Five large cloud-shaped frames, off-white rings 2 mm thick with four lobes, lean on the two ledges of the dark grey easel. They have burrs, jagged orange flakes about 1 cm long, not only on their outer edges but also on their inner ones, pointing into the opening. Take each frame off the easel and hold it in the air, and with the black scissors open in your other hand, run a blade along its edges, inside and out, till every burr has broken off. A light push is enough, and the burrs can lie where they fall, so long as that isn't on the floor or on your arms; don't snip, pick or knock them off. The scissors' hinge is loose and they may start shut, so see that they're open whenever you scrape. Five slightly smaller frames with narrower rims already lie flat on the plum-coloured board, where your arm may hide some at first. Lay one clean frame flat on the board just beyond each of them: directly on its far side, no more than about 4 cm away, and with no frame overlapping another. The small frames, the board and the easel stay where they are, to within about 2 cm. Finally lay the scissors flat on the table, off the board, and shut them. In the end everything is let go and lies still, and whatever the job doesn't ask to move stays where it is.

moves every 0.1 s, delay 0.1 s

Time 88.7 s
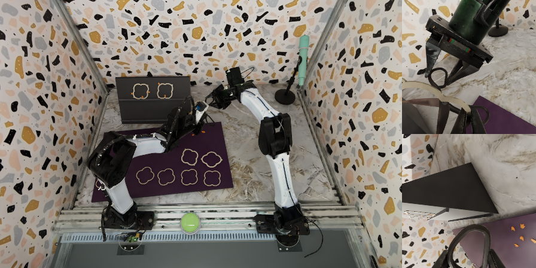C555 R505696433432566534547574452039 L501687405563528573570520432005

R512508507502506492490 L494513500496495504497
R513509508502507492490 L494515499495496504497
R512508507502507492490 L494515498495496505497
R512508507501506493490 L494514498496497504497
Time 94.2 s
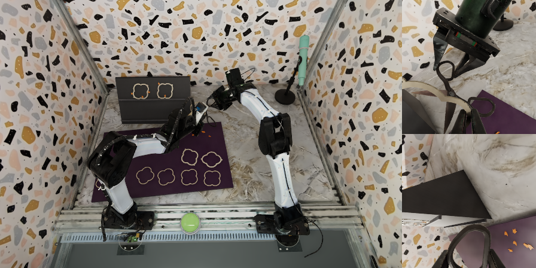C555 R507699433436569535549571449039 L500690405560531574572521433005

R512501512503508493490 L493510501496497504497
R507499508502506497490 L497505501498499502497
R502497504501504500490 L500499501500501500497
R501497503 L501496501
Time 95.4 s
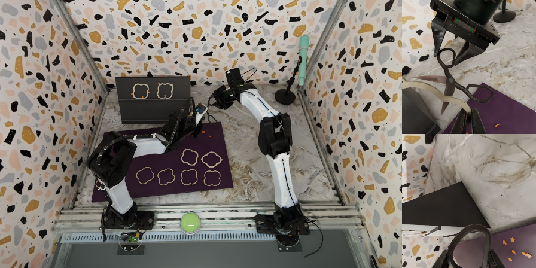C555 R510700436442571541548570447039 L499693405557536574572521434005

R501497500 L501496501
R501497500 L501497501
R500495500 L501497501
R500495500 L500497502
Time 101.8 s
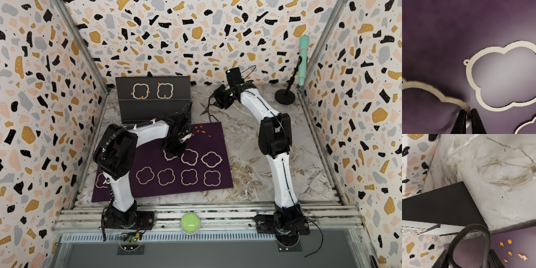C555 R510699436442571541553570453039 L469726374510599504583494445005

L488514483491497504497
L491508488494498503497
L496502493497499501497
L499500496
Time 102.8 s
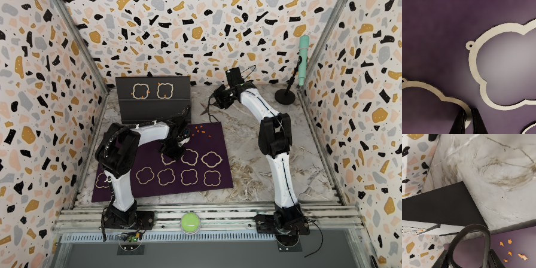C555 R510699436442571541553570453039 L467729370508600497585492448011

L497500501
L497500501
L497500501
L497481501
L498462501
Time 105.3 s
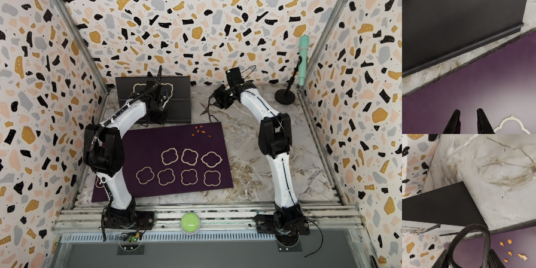C555 R510699436442571541553570452039 L448700410507591541595507468016

L490468549521498499505
L491466550522498499505
L488462556524497499500
L491465549521497499500
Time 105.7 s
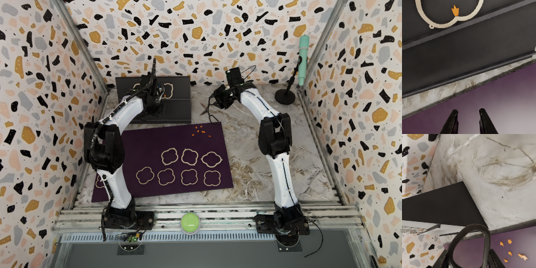C555 R510699436442571541553570452039 L444696420506586551596509473020

L492469550523496499500
L494474550524496499500
L494477552525496499500
L494478543521496499500
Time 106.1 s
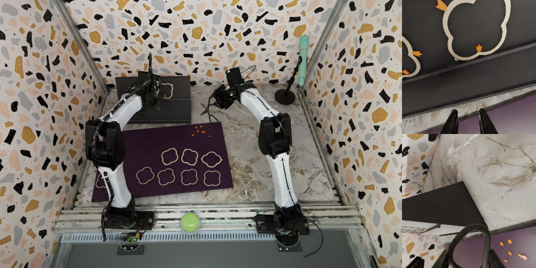C555 R510699436442571541553570452039 L441693430504579562597512479020

L496481538520496499500
L498484533519496499500
L499487532519497499500
L500491528517497499500
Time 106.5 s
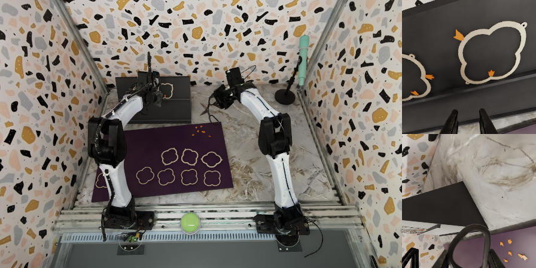C555 R510699436442571541553570452039 L440693437502571570598513483020

L500490526516497498500
L500487525515497498500
L501485524515497498500
L501485523515497499500
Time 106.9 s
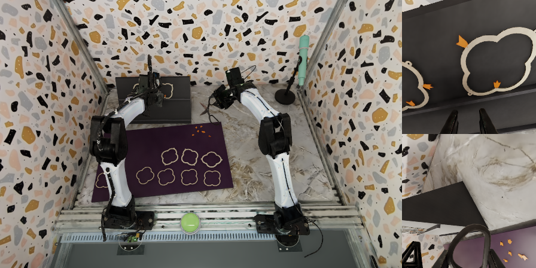C555 R510699436442571541553570452039 L440696441501567574598514486020

L501487521514498499500
L501487518513499499500
L502485516511499499500
L502484514510499499500
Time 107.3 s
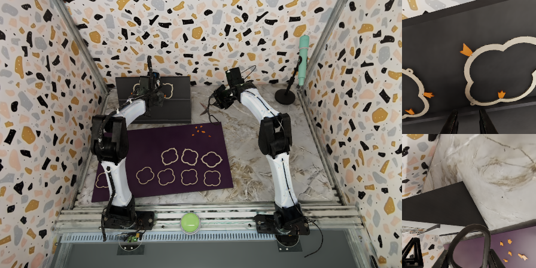C555 R510699436442571541553570452039 L440697443500564577598514488020

L502483514510499499500
L502483513510500499500
L502483513510500499500
L502485512509500499500
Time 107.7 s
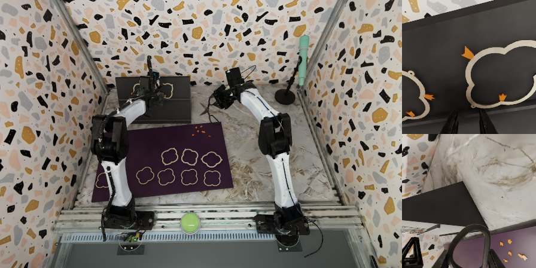C555 R510699436442571541553570452039 L440696444500562578598514489020

L502488509507500500500
L502492506504500500500
L501495503
L501497502
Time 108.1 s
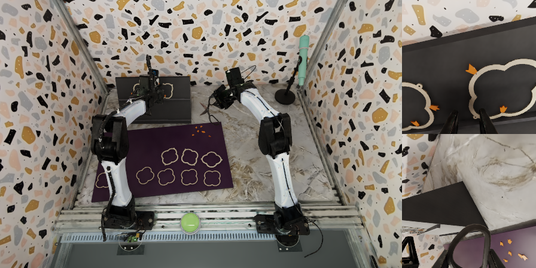C555 R510699436442571541553570452039 L440693446500558582599514491020

L501498501
L501498501
L500498501
L500497501
L501497501
L501497501
L500498500
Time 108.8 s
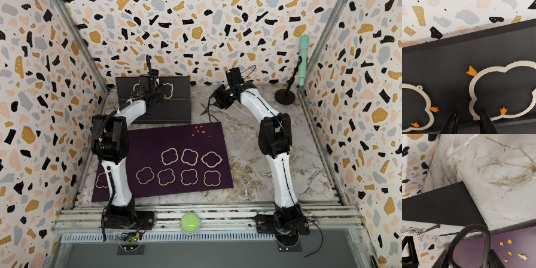C555 R510699436442571541553570452039 L440693447500557582599514491020

hold
hold
hold
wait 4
L500506501
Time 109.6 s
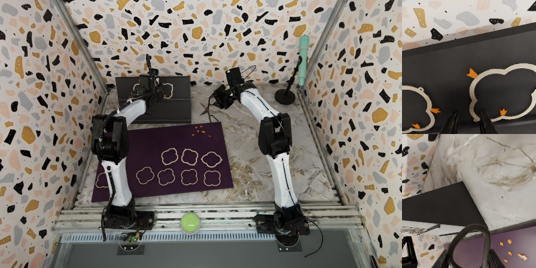C555 R510699436442571541553570452039 L440692447500557582599514491020

L500510503
L500512504
L501512505
L501509506
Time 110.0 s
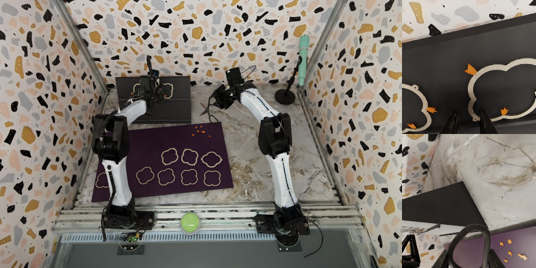C555 R510699436442571541553570452039 L440695447499559581599514490020

L501506506502500501500
L500504506
L501504506
L500504506
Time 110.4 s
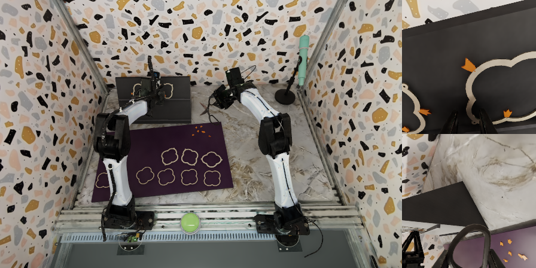C555 R510699436442571541553570452039 L440698448499560580599514491020

L500502505
L500500504
L501498504
L500499503
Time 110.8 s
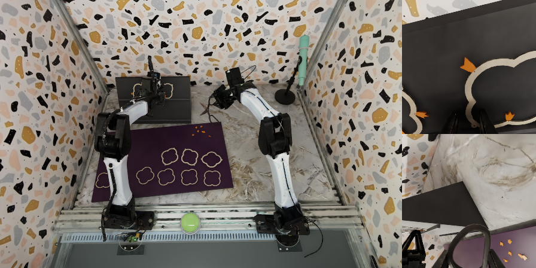C555 R510699436443571541553570452039 L440699448499559580599515491020

L500499503
L500499503
L501500502
L500499502
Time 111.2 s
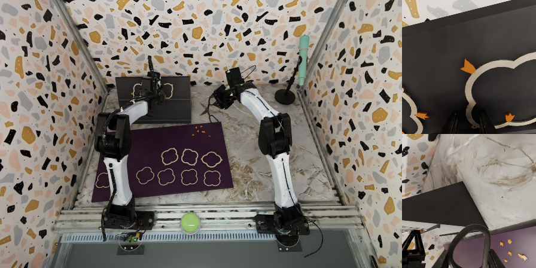C555 R510699436443571541553570452039 L440699449499559581598515491020

L500500502
L500500502
hold
hold
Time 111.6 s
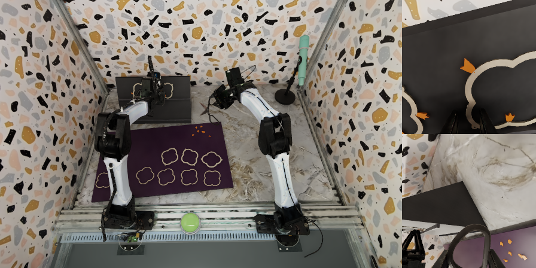C555 R510699436443571541553570452039 L440699449499558581598515491020

hold
hold
L500501500500500500480
L500501500500500500480
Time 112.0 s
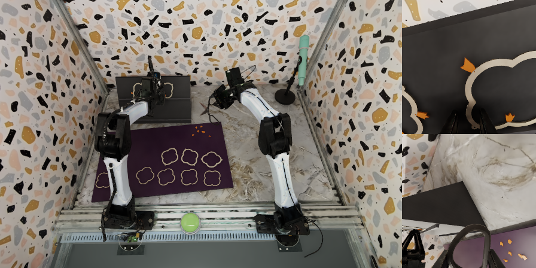C555 R510699436443571541553570452039 L440699449499557582598515491015

L498501499499499500493
L498506497497499500495
L498506497497499500495
L498506497497499500495
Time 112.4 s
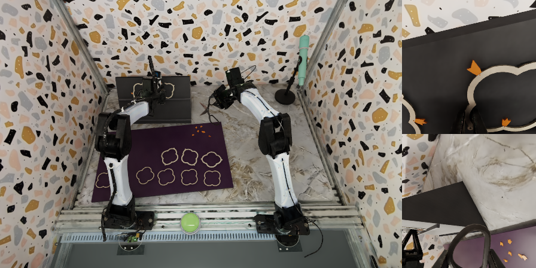C555 R510699436443571541553570452039 L441698450499555583598515491007

L498493489497500501495
L499480481497500501495
L508478470498505500495
L517474460500511500495
L518477463500512500495
L527480467502515499495
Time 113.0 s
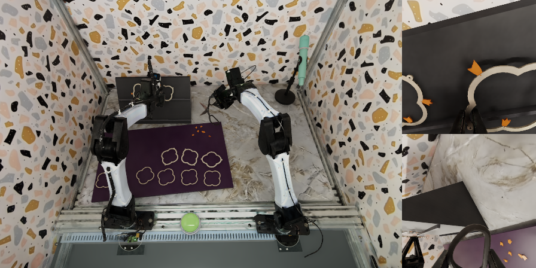C555 R510699436443571541553570452039 L441696443501557582598516488007

L536484469504517498495
L539490467504518498495
L541488466505519498495
L541484468507520497495
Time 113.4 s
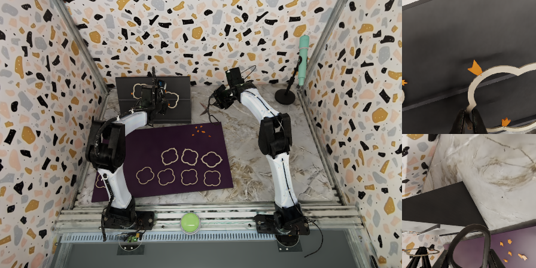C555 R510699436443571541553570452039 L448697435510557582596515477007

L539481469507519497495
L540481469508519497495
L541482468508519497495
L539485468507519497495
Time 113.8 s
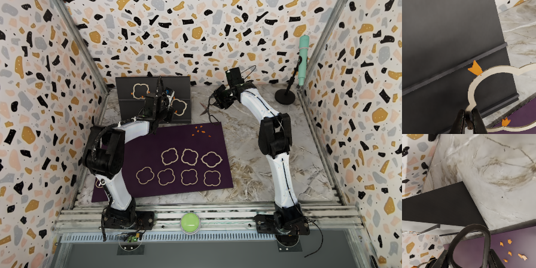C555 R510699436443571541553570452039 L459699425526553581591515461007

L539486469507519497495
L537485471507519497495
L534485473506517497495
L528484478505515497495
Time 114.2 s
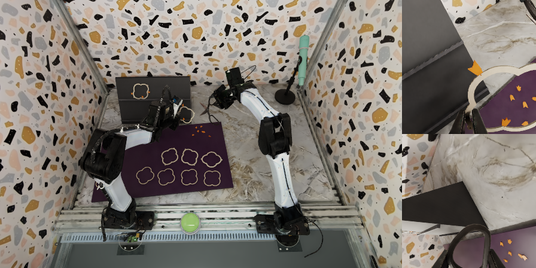C555 R510699436443571541553570452039 L469701416539550577584516447007

L525485487505513497495
L522487493505512497495
L520490496504511498495
L519496496502511498495
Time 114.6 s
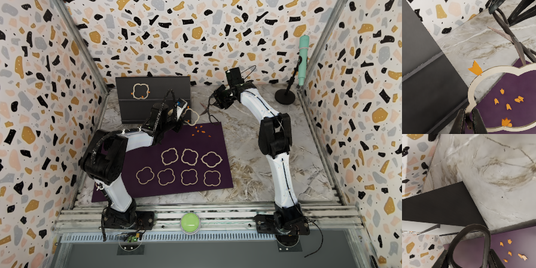C555 R510699436443571541553570452039 L475699414547546575578517440007

L517500497501510499495
L517499498501510499495
L517495498501509499495
L518493499502509498495
